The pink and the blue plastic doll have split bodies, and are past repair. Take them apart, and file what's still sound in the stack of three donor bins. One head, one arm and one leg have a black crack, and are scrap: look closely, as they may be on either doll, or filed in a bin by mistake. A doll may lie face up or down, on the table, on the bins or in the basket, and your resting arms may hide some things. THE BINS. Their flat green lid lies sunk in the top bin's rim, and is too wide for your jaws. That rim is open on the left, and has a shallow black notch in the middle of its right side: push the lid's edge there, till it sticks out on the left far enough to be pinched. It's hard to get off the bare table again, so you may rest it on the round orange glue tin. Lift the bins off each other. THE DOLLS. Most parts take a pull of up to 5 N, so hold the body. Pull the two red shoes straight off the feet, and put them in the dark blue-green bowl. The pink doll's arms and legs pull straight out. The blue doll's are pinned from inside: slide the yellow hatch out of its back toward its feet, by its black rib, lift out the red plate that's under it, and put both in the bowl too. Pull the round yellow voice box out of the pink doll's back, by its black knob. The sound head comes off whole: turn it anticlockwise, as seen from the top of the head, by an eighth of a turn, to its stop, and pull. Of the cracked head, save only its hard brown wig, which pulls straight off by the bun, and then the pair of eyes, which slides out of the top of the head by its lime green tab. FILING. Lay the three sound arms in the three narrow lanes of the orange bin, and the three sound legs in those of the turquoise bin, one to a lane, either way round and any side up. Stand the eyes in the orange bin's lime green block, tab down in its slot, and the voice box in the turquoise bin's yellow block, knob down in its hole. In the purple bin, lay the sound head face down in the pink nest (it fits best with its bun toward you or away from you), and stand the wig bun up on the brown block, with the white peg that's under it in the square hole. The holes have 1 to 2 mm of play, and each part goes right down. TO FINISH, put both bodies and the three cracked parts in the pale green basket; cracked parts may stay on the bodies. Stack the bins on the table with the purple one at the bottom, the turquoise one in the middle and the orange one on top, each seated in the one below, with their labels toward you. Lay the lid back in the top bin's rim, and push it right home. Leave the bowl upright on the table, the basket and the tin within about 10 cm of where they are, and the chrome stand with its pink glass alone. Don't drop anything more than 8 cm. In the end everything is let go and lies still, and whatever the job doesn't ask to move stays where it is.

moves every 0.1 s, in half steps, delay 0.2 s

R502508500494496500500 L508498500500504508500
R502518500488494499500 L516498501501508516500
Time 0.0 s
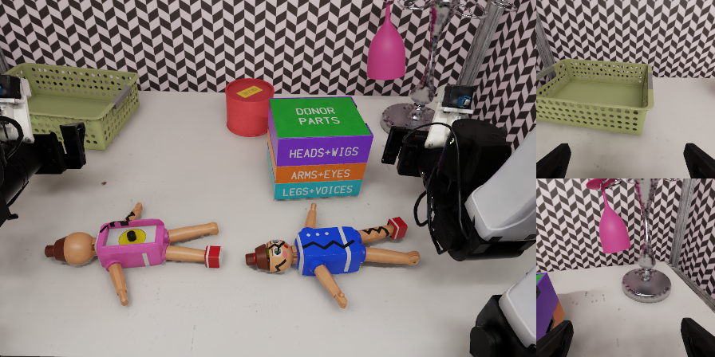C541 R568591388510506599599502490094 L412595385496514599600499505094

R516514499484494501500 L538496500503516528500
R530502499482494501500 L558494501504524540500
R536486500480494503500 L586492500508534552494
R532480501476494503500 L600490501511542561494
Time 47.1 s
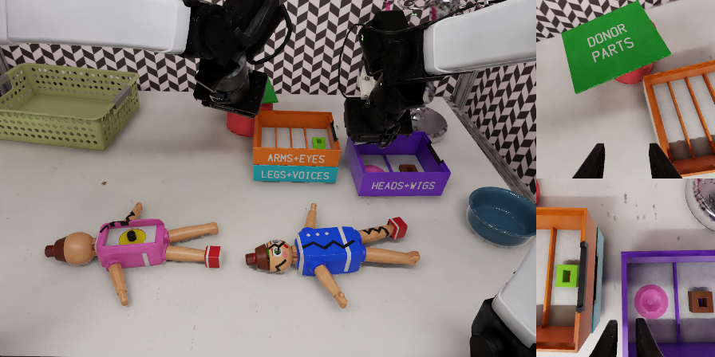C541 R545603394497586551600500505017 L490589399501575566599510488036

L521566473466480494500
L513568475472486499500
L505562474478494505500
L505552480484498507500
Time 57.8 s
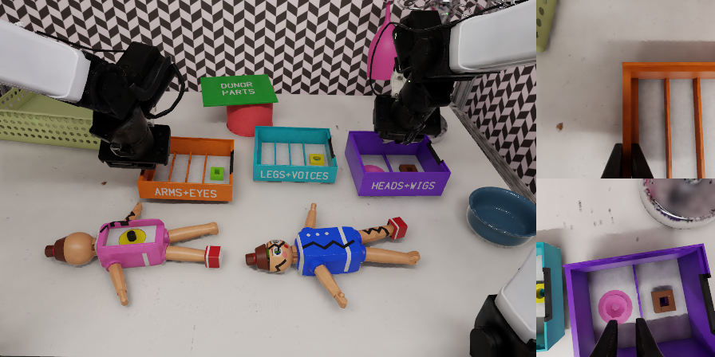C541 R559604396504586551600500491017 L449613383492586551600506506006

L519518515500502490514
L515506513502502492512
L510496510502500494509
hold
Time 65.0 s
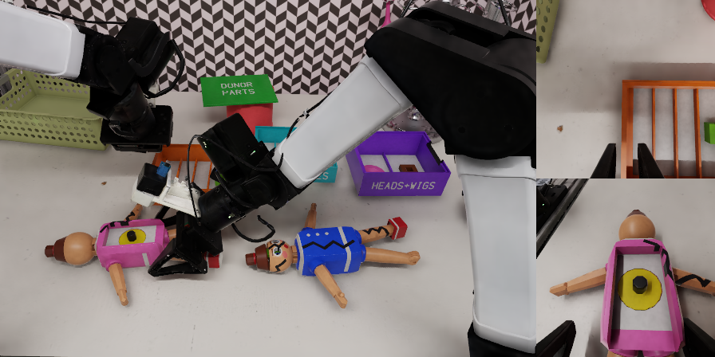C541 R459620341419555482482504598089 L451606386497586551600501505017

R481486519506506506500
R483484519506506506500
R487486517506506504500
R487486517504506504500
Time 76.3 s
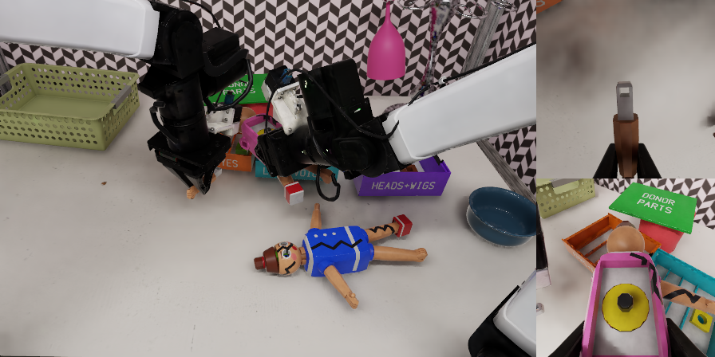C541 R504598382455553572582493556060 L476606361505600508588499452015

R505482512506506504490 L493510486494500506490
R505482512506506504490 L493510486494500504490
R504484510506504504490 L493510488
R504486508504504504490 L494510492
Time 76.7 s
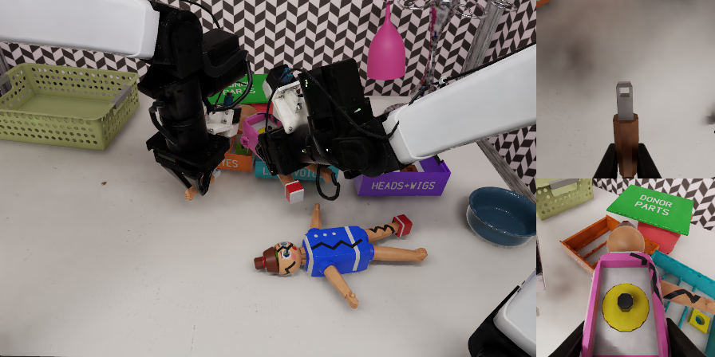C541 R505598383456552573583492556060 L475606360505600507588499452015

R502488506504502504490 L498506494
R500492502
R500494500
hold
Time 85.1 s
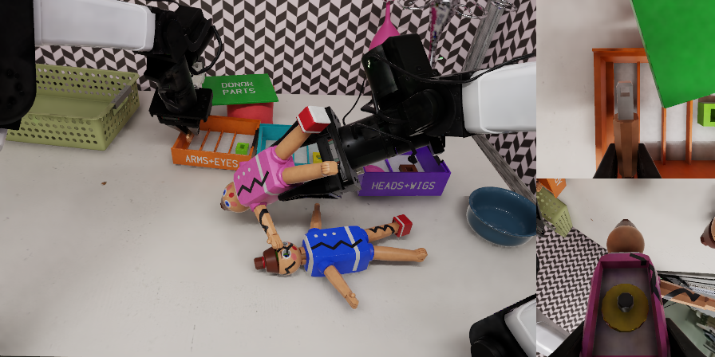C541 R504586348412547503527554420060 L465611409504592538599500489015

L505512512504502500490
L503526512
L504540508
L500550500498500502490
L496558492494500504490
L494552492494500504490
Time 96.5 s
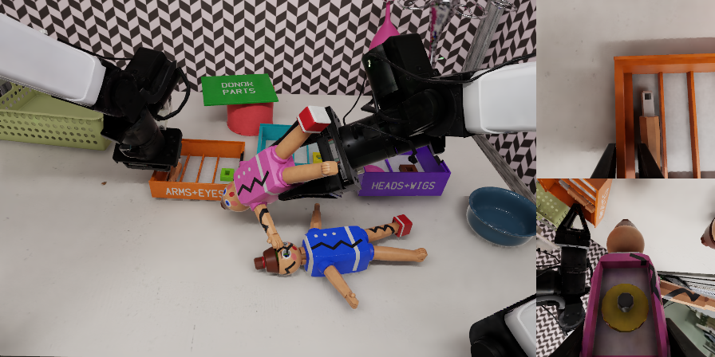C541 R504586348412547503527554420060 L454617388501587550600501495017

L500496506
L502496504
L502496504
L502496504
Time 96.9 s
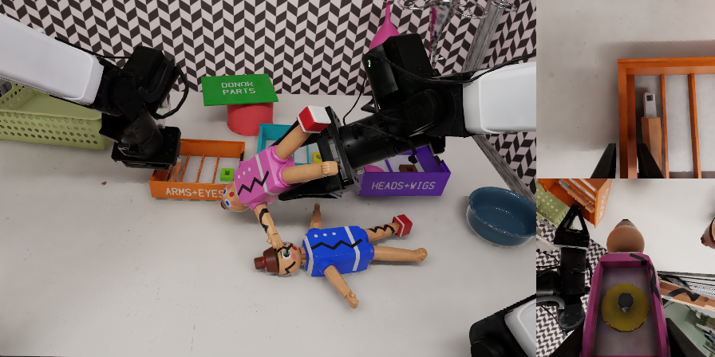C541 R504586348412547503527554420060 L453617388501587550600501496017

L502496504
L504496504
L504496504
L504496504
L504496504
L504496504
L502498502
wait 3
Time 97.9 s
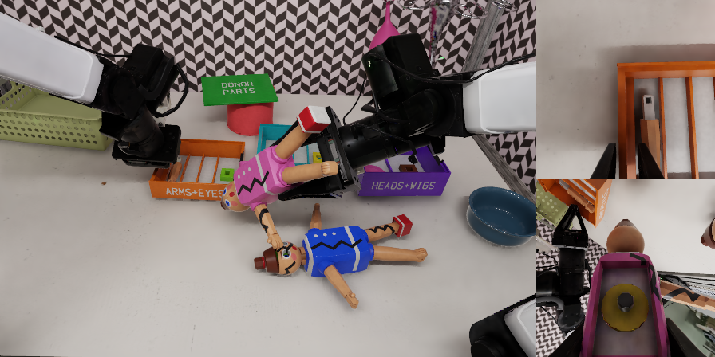C541 R504586348412547503527554420060 L453616389502586551600501496017

L498496494498500502500
L495490488494500504500
L496466490
L498446494498500502500
L502434492502504502500
L505436484506508502500
L512442466512518503500
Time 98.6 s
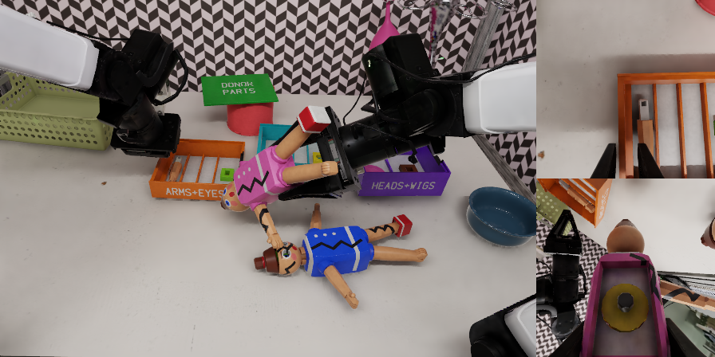C541 R504586348412547503527554420060 L454608391503585553600499496017

L518448453518528503500
L531454427528544503514
L542460418538554504514
L550462414546564502519
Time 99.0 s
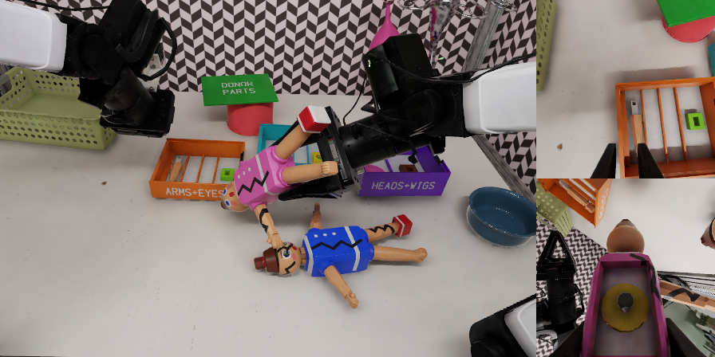C541 R504586348412547503527554420060 L456595385510578562599499486024

L558460421552568500512
L563458425558570501518
L569460425560572499513
L573460425562574499518
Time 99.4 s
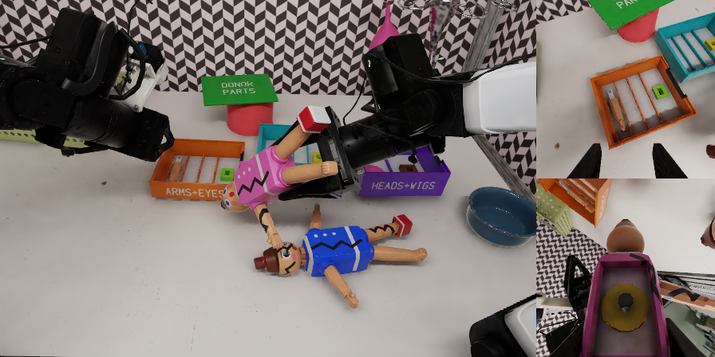C541 R504586348412547503527554420060 L461589370531562572590506457048

L573460425564574497512
L576460423566574497518
L578460421568574495513
L580462424568574495519
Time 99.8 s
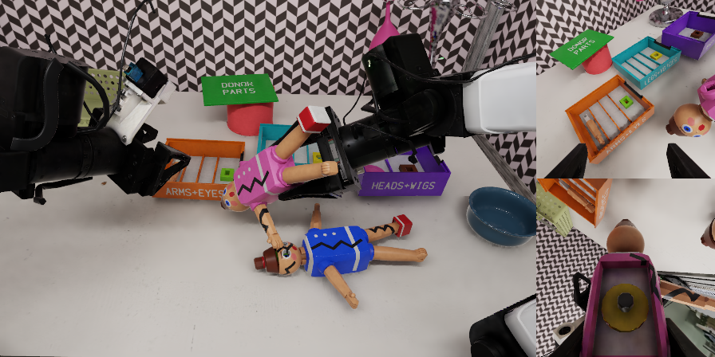C541 R504586348412547503527554420060 L470584358557540572570521432071

L579464426566572495513
L581474434560564497510
L581488440552558498505
L578504455538548500500
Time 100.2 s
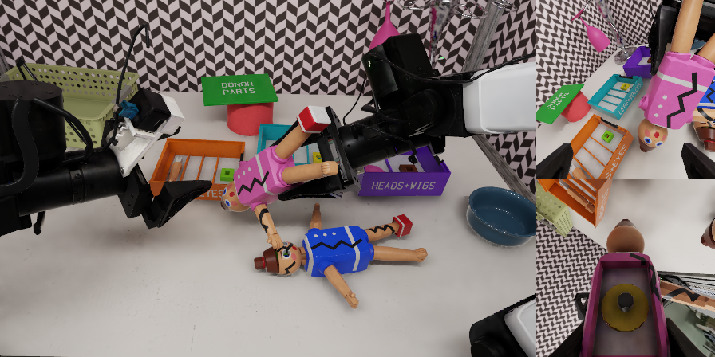C541 R504586348412547503527554420060 L481580348580519557546542422092

L571510469528538499500
L555508480518526499500
L543498488514516499500
L526486493512510495500
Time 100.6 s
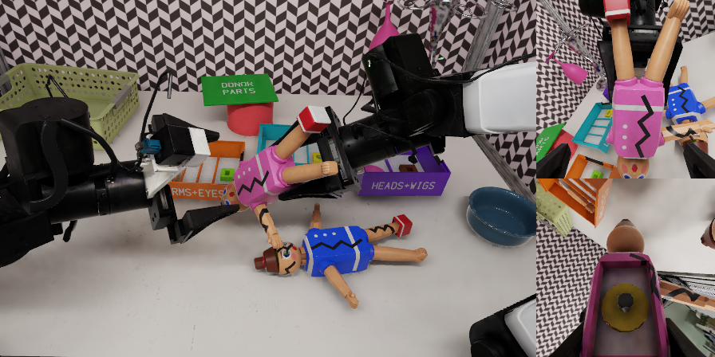C541 R504586348412547503527554420060 L491584344589516542528552420094

L518488495508506496500
L510500496504504498500
L510504494
L510506494
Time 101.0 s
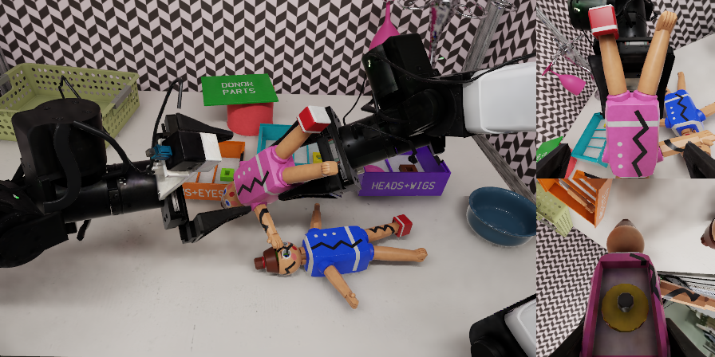C541 R504586348412547503527554420060 L493581343591512540528556422094

L510508494
L506506496
L502502498
hold
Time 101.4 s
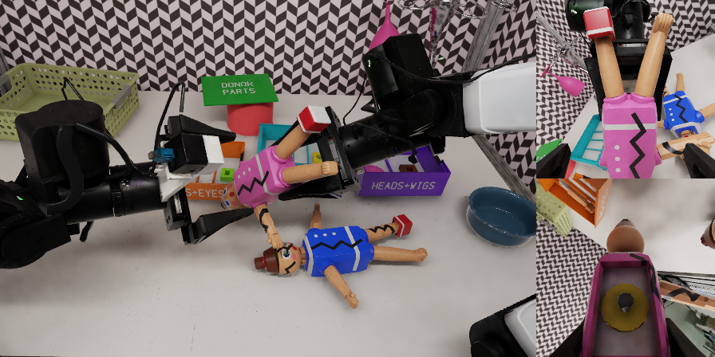C541 R504586348412547503527554420060 L494582343591512539527556421094

hold
hold
hold
hold
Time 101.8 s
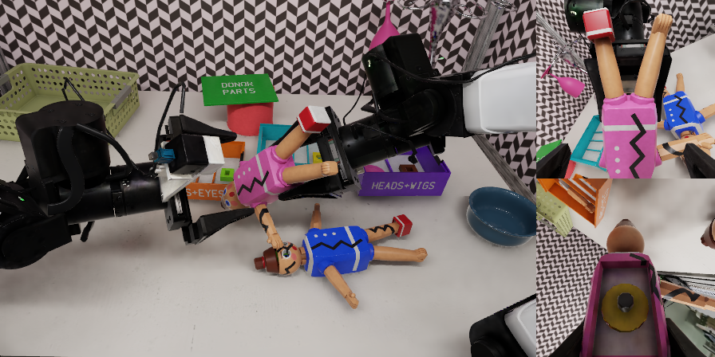C541 R504586348412547503527554420060 L494582343591511539527556422094

L512504505
L522508509500502498500
L531508513
L535502516
L535492516502500496500
L535490520
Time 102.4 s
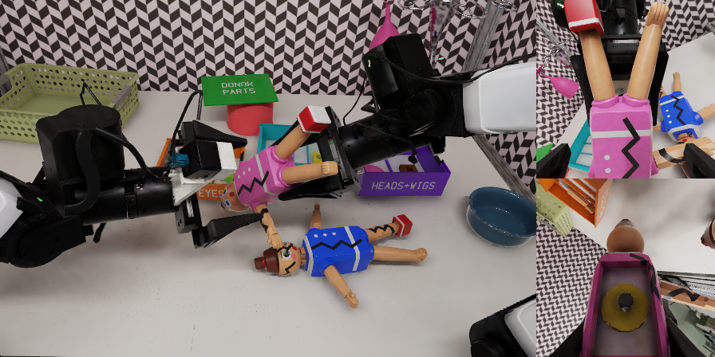C541 R504586348412547503527554420060 L499585344592513536524555420094

L525494519
L517500515
L506500510
L502498510
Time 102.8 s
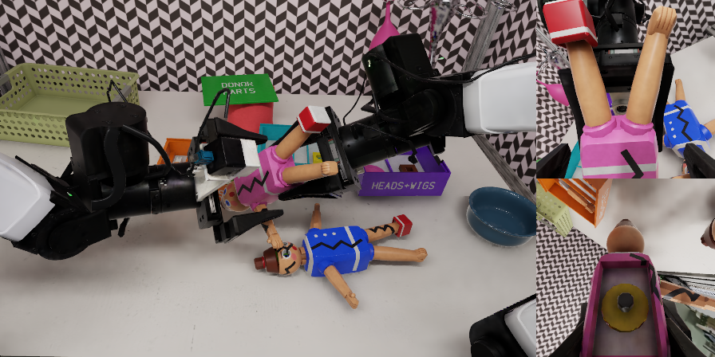C541 R504586348412547503527554420060 L504584345593511535523556421094

L500498508
L500498508
L498500508
L498500508
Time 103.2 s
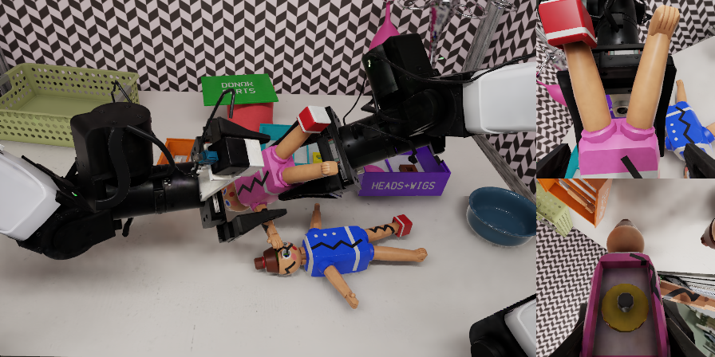C541 R504586348412547503527554420060 L505584345593511536524557421094

L498500506
L498500504
hold
hold
hold
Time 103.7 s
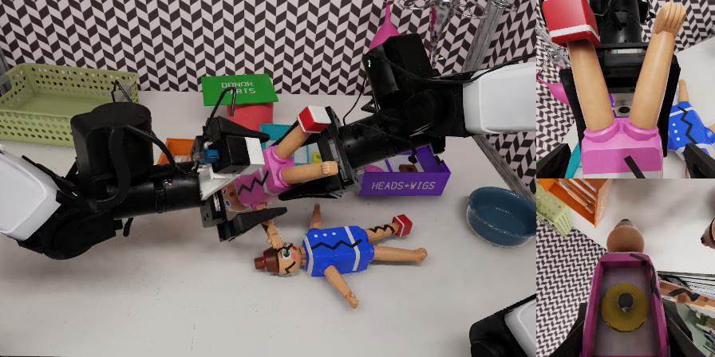C541 R504586348412547503527554420060 L505584346592511537525556421094

hold
L500500500500502502460
L500500500500502502460
L500500500500500502460
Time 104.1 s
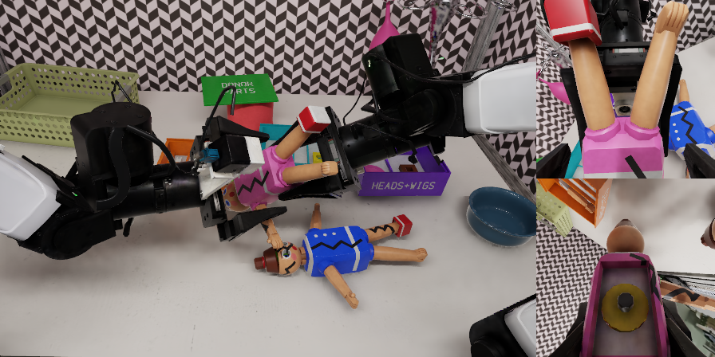C541 R504586348412547503527554420060 L505584346592511537526556421075

L500502498500502502460
L500502498500502502460
L500502498500502502460
L500502496
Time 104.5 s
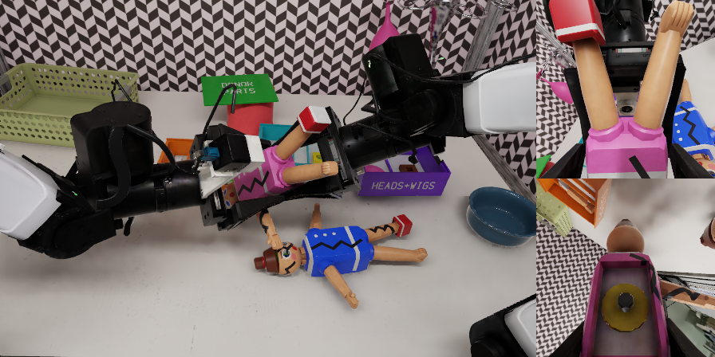C541 R504586348412548503527554420060 L505583347592510538526556421070

L500502496
L500502496
L500502496
L500502496
L500502496
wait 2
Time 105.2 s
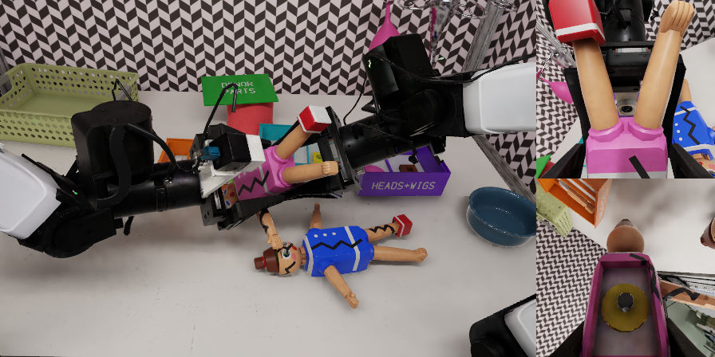C541 R504586348412547503526554420060 L505583347592511538526556421070

L500502498
hold
L500502498
L500502496
L500502496
L500502496
hold
hold
hold
hold
L500504498
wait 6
L500502498500502500514
L500502496500502500510
L498502496500502500509
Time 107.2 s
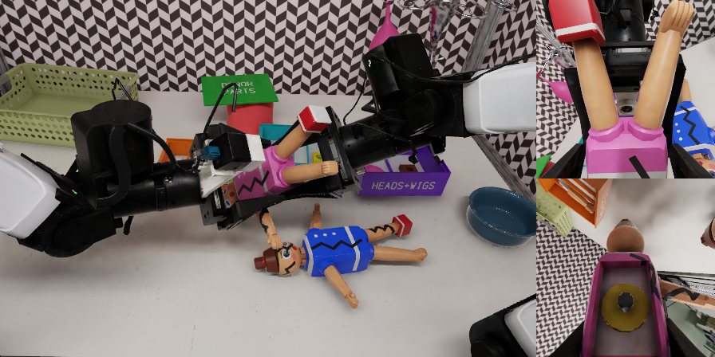C541 R504586348412547503526554420060 L505583347592511538526556421070

L494500504
L492500504498494498500
L490498504498494498500
L490498506498494498500
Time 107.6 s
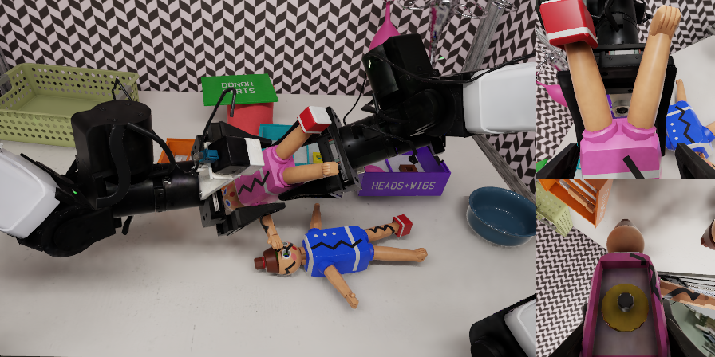C541 R504586348412548503527555421060 L505584346593511535523557421080

L492498506498494498500
L493494512500492498500
L493492512500492498500
L493492512500490498460
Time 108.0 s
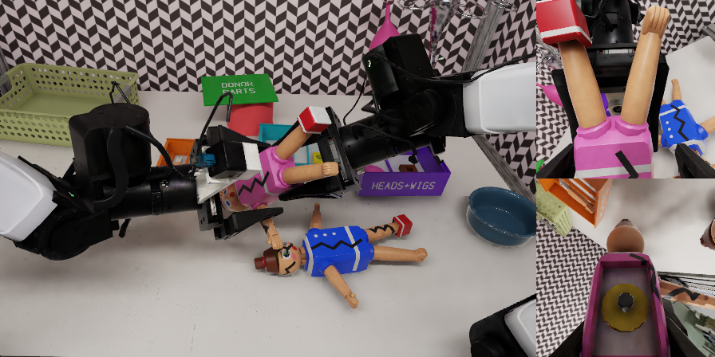C541 R504586348412548503527555421060 L504585344593512534521556420080

L494492510500492498460
R500498506 L498500504498496500460
R502498506 L498500504498496500460
R502498506 L498500504498496500460
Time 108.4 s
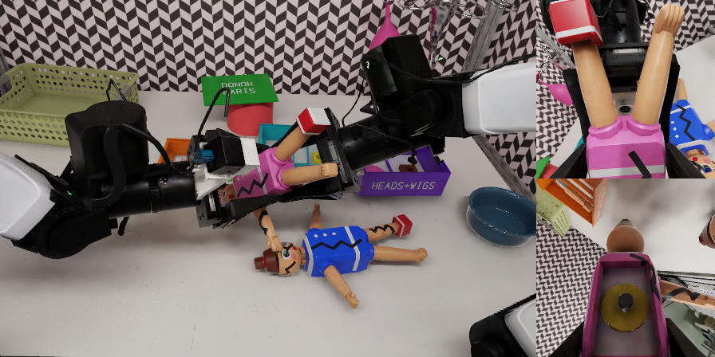C541 R504586347412548502528554421060 L504584346593511536524557421061

R502498506
R502498506
R502498506
R502498506
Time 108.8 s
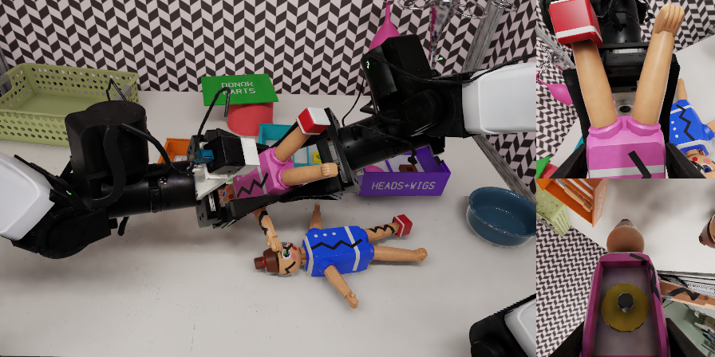C541 R504586347412548502528554421060 L504583346593511536524557421061

R502498506
R502498506
R502498506
R502498504
R502498504500502500522
R500498504500502500522
R500498504500502500520
R496508490 L506482496508506494490
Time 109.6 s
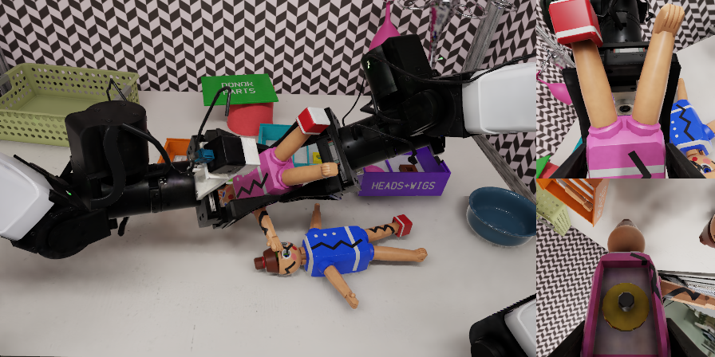C541 R505585349411546505525556421080 L503586346591514539526554420061

R497508488496498496500 L510476492510508494490
R497508488496498496500 L510476492510510494490
R498508490496498496500 L510478492510508494490
R500508492496498496500 L510478492510508494490
R500508492 L508478494508508494490
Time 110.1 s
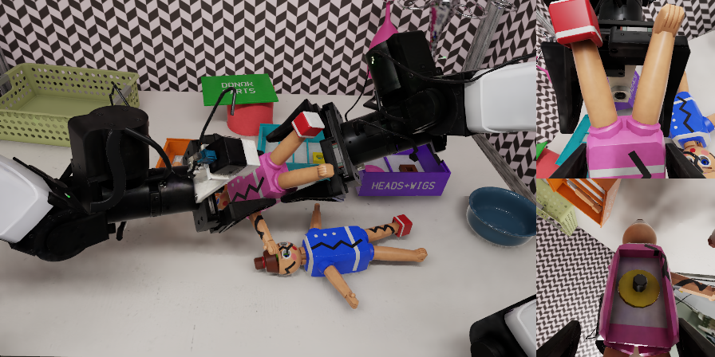C541 R505585350411546505525556421081 L502587347590515540527553420061

R500508494 L508478496508506494490
R500506496 L508478498506504494490
R502504500 L506480500506502494490
R502504500 L504480504504500494490
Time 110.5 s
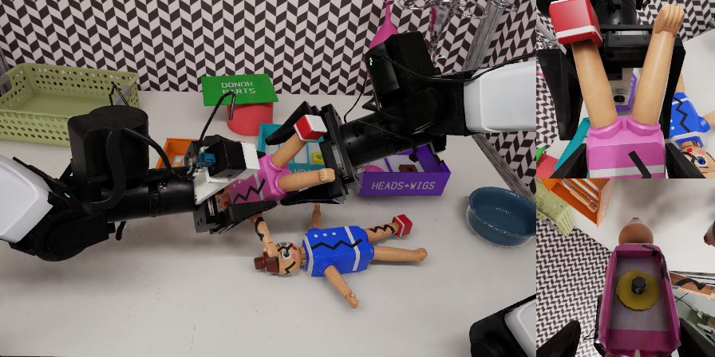C541 R504586348412547503526554420081 L503586346592515537524555420061

R502504502 L504482504504500494490
R502506500 L504484504
R502506500 L502488506
R502506500 L500494508
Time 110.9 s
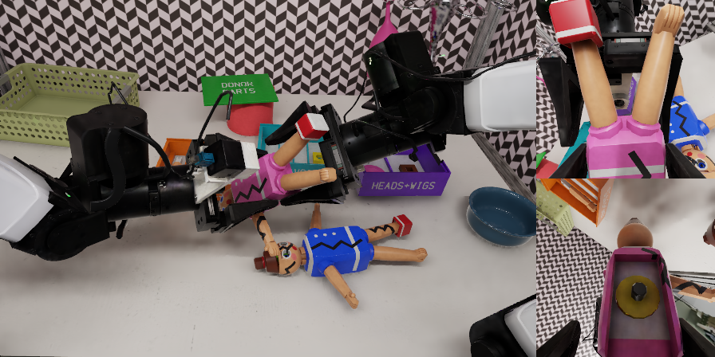C541 R504585349412547503526555421081 L504585345593513535523556420061

R502504498 L498498508
R502504498 L496500510500494500490
R502506498 L496500510500494500490
R500504498 L496500508500494500490
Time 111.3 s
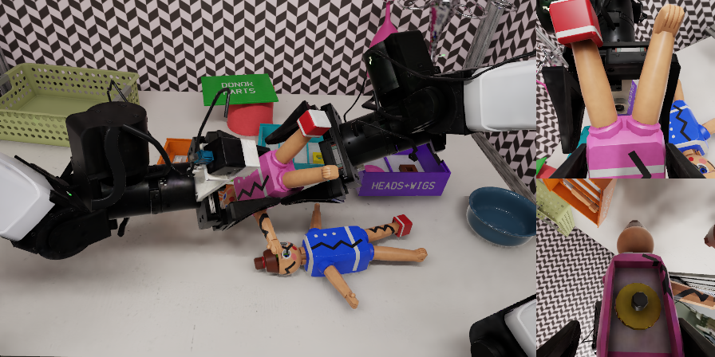C541 R504585349412547504526556421081 L504584345593511535523556420061

R500504496 L496500508
R500504498 L498500506
R502504498
R500504498
R500504498
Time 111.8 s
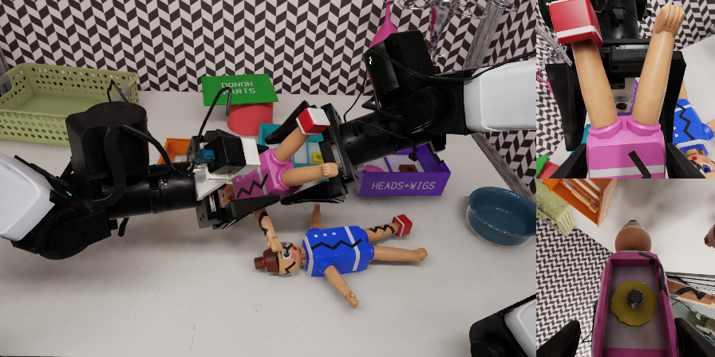C541 R504585349412547504526556421081 L504584346592511537525556421061

R500504498
R502504498
R500504498
R500504498
R500504498
R508504490496498498500 L494502496
R517504483494496498500 L488504491498502502490
R531494483494496498500 L473510487496500504490
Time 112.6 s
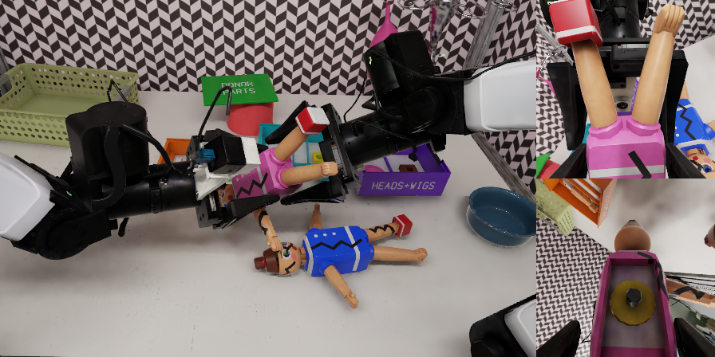C541 R504586349412547504527555421081 L503584346592511537525556421061

R542480490498498498500 L455514482496498508490
R540456496508496498500 L453506488501494512490
R530436497518490499500 L458496502507490516490
R534424510532486497490 L465490524521478525490
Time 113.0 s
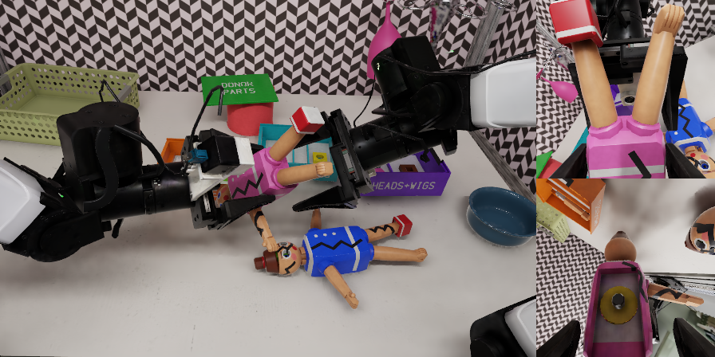C541 R510586348414551503527551419081 L500582345592511538526556422061

R545424522542486494490 L466490545533468534490
R560430537548488490487 L471498567542458540490
R568436545553488486492 L476504579550454544490
R564454543547490486492 L492528584544458544490
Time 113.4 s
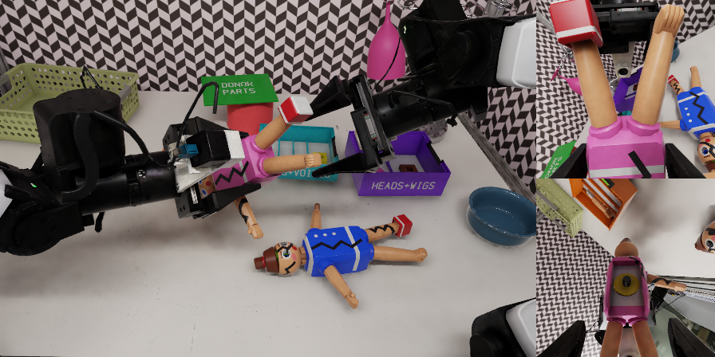C541 R516574354415552511531566432068 L496579350585513550529569433061

R556470537539492486495 L510554587536462546490
R539488520527494489500 L520556581524472537490
R527492513518494491500 L527536573521480527490
R514496507512496495500 L522502553517488513490
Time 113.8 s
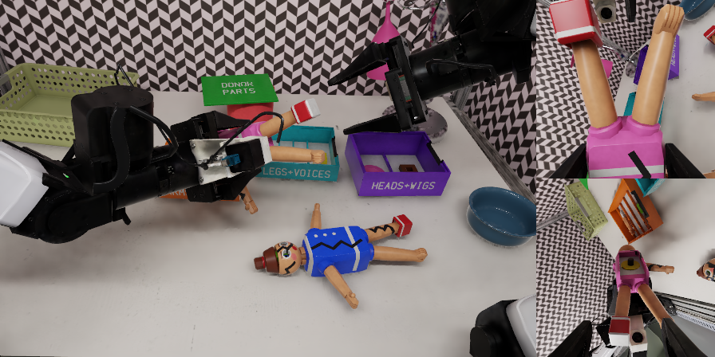C541 R525567361418553521536576446061 L497585360573520565523583449061

R508496504506498496500 L518482539516492503490
R506496502 L507478520512496501490
R506496504 L502486510508498500490
R506496504 L498494506506498502490
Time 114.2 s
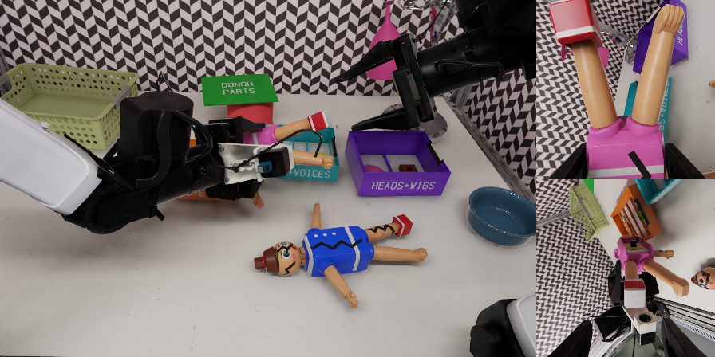C541 R527567362418554522539578451060 L502588368568521571519587455061

R506496504 L496498504
R504496504 L496498504
L498500504
L498500504
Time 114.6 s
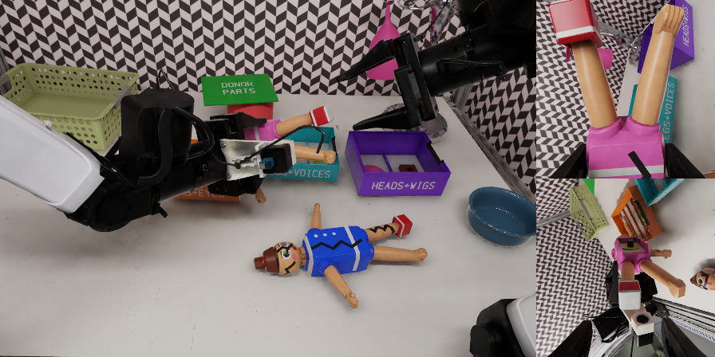C541 R527566362419554522539579452060 L502588369567520571520588457061

hold
hold
hold
hold
